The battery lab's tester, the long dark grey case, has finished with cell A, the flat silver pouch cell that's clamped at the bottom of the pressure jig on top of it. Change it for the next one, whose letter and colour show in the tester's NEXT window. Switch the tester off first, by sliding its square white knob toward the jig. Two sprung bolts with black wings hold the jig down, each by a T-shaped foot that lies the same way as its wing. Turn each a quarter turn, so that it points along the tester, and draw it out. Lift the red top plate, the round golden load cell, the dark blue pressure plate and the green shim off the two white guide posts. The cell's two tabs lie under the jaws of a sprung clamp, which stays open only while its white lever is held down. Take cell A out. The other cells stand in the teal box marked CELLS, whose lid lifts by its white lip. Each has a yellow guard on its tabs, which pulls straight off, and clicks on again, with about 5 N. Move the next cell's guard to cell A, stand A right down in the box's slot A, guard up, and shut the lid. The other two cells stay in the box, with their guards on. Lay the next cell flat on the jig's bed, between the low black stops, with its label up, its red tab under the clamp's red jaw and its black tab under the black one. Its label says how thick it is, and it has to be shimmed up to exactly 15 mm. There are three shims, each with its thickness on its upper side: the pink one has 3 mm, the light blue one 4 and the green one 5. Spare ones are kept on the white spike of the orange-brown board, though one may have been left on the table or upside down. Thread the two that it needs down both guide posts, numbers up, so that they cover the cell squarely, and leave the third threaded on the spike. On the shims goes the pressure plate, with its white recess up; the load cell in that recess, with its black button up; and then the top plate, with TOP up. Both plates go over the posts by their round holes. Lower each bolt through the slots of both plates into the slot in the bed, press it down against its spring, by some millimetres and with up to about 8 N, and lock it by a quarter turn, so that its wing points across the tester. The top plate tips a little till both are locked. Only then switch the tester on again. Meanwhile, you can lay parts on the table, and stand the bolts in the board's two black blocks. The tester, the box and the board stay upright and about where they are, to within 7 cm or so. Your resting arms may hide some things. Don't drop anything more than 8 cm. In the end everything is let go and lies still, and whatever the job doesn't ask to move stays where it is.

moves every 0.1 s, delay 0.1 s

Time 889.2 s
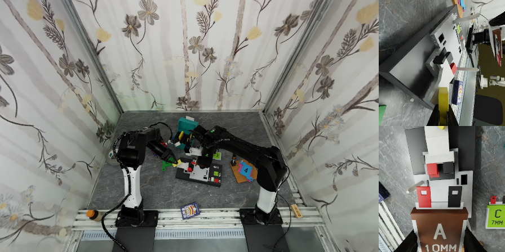C551 R518693343479597490530516594054 L481708349576547455530413461010

R490419496491509530490 L501432510497484504500
R484426494491508531490 L504427511494478505500
R479433492491508531490 L507425513492475505500
R481447491493505525490 L510429514492475504500
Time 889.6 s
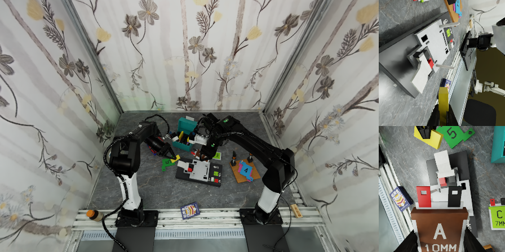C551 R516679344457589485535532588054 L480691350577553463544415470010

R485457494497503519490 L512433513491475503500
R489464497501501514490 L511443513492478501500
R491466499503500512490 L515444511493480501500
R493467500504500511490 L518442511494480501500
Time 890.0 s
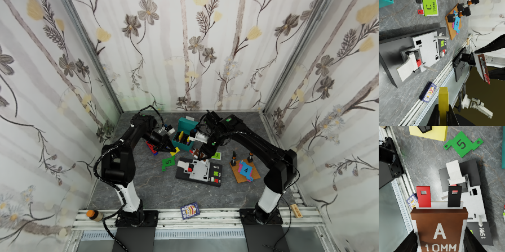C551 R513676342450585481536540584054 L481677352578557475556418489010

R493467501505500511490 L518444509496483500500
R495471500505500510490 L520447508498483499500
R497479500504500507490 L521453507498484499500
R498491500502499503490 L522459506499486499500
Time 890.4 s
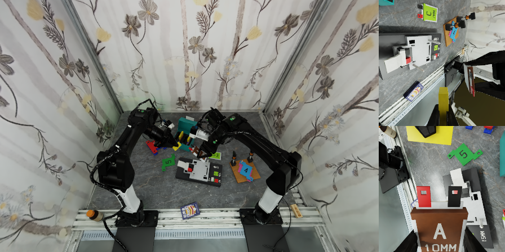C551 R512668342443581484533540586054 L485667352577561481563422506010

R498500502 L521461508502488497500
R499505502 L517464509504490496500
R500506502 L516469508506492495500
R500507501 L516472507508495494500
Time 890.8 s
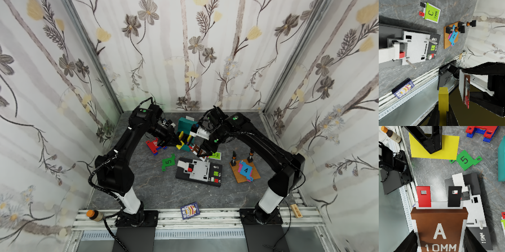C551 R512666342441580485532539586054 L488663352575564485566427518010

R500506501 L517475505509497493500
R500506501 L516477504509498492500
R500505501 L516479503509498492500
R500503501 L516480503509498492500
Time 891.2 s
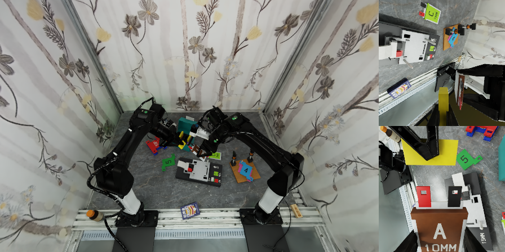C551 R511667343442580484532540586054 L491663350575565486566428520010

L515479504509499492500
L512477506510499492500
L510477507510500492500
L509477507510500491500
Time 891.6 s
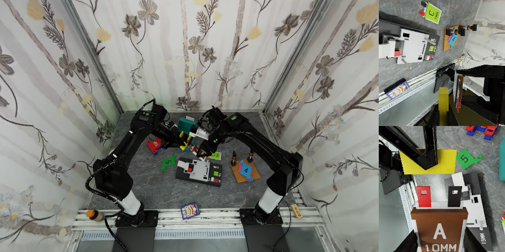C551 R511668343442580484532540586054 L492663350575565487566429522010

L509477506510501491500
L509477505510501491500
L509478504509501492500
L508482503506502493500
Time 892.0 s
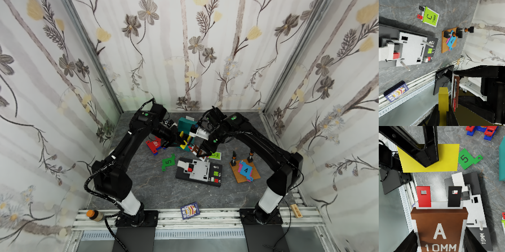C551 R511668343442580484532540586054 L493661351576565491565427519010

L507488503503502494500
L505493503502501496500
L503496503
L501499502
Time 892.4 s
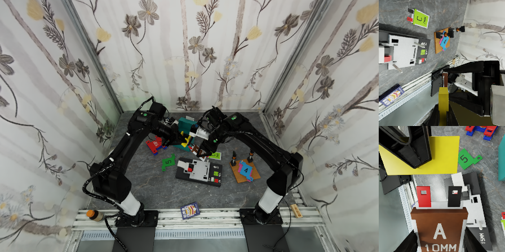C551 R511668343442580484532539586054 L495657351579561493561422515010

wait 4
L499502501
L499502501
hold
L499502500
L499503500
